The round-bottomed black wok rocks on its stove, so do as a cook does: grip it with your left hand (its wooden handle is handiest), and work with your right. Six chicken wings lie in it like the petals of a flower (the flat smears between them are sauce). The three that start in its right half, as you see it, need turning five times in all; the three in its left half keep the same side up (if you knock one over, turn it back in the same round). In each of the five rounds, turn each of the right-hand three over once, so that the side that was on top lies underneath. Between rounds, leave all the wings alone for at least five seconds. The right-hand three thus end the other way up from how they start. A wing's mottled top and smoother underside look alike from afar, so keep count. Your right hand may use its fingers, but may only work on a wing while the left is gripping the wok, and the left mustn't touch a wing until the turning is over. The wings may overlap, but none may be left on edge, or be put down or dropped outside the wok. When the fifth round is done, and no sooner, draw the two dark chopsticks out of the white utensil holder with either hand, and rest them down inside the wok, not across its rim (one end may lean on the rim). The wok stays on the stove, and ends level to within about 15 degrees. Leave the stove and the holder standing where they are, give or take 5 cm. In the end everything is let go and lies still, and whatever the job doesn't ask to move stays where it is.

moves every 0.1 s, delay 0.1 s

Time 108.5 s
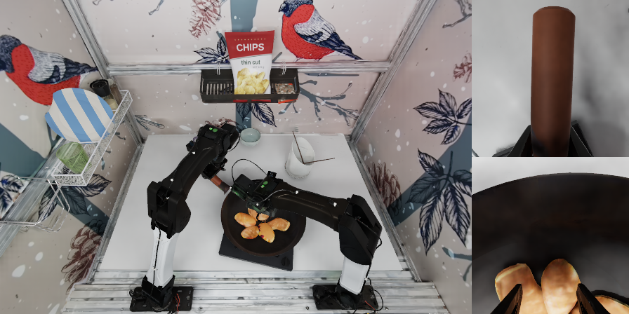C550 R523697352517589543593500464053 L469680376472594518561502580031

R505508488492506500500
R503503490495503501500
R501502493496502501500
R500502495497501502500
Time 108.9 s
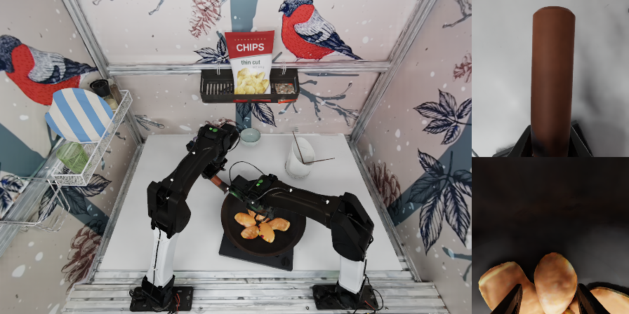C550 R524699349521591536591496458053 L469680376472594518561502580031

R499501496497500502500
R499501497
R500501498
hold
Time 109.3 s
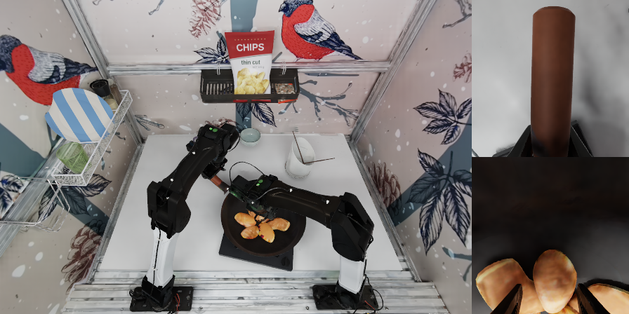C550 R524699348520592534591496458053 L469680376472594518561502580031

hold
hold
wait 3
R502500502500498499494
R504501504499497498494
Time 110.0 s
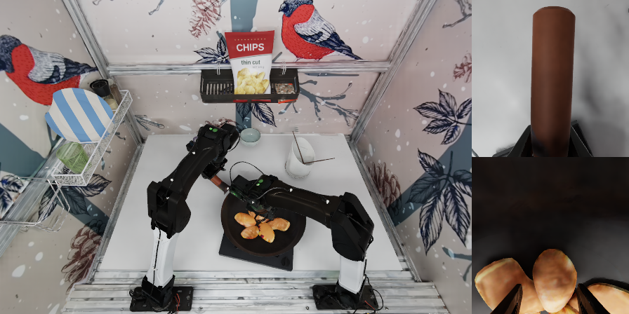C550 R524700348520592533591496458052 L469680376472594518561502580031

R504504506499497498494
R503508506
R503509503499499497500
R504509501498500496500
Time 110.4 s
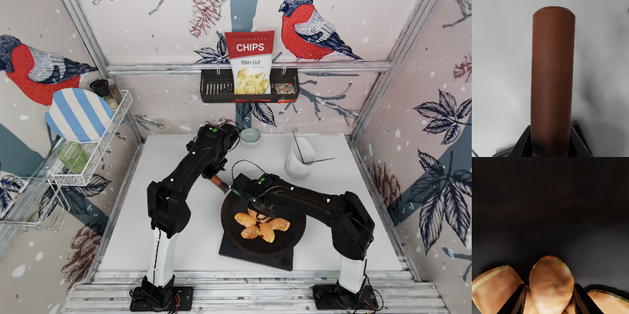C550 R525700350521592533591494459045 L469680376472594518561502580031

R504511502498500496500
R506514502498500495500
R505516503498500495500
R505517503499499496500
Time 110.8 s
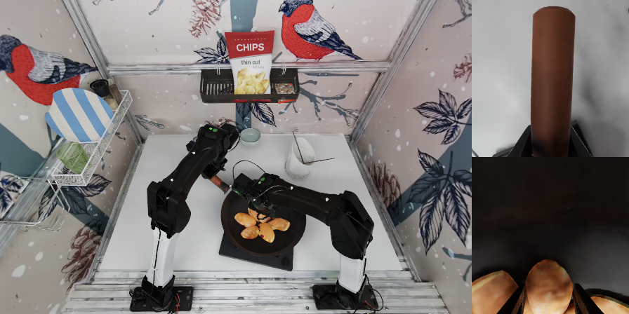C550 R527701350522592532591493458045 L469680376472594518561502580031

R503514503499499497500
R502511503500499497500
R501508503
R501508503
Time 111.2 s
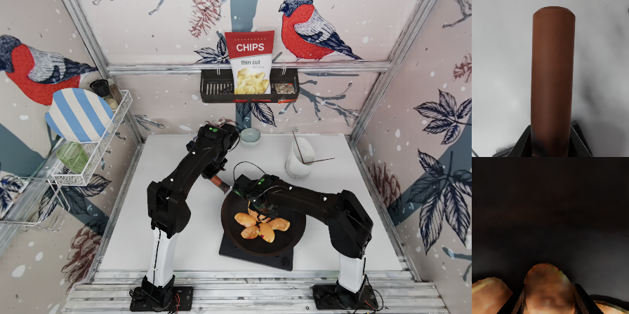C550 R527703350523592531591492458045 L469680376472594518561502580031

R501508503
R501508503
R501508502
R501507502
R501506502
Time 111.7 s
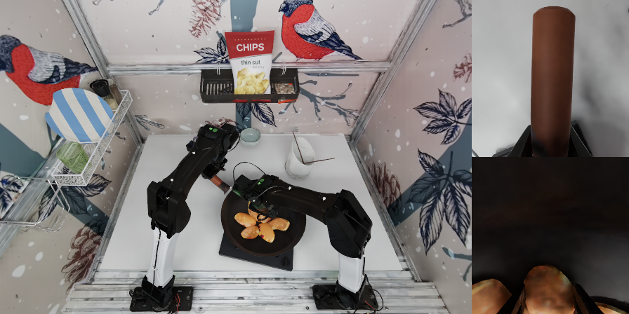C550 R527704350523592531591491459045 L469680376472594518561502580031

R501505501
R502504500
R501502500
R501502500
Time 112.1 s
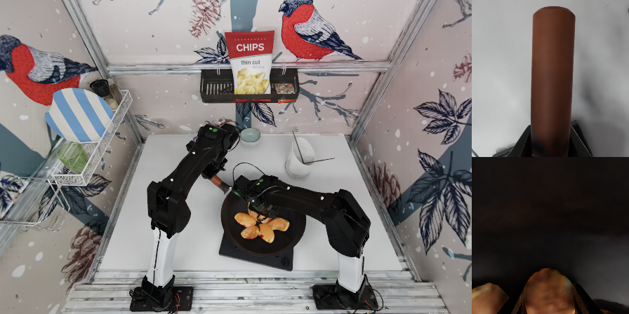C550 R527705351524592531591490459045 L469680376472594518561502580031

R501502499
R501502499
R501502499
R501502499
R501502499
R501502499
R501502499
R501502499
R501502499499500499494
R501502499499500499494
R501502500499500500488
R500502500499500500488
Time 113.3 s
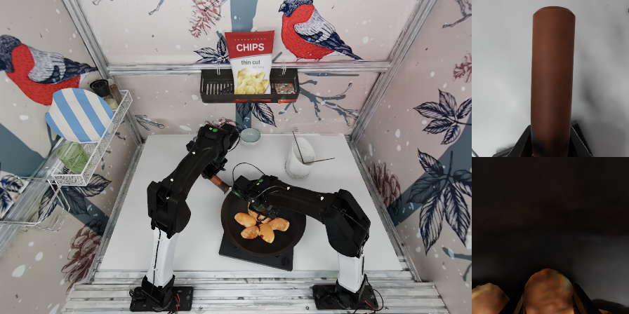C550 R528705351525592531591490459043 L469680376472594518561502580031

R501503499499501500488
R502504499499501500488
R503504498498501500488
R504505498498502500488
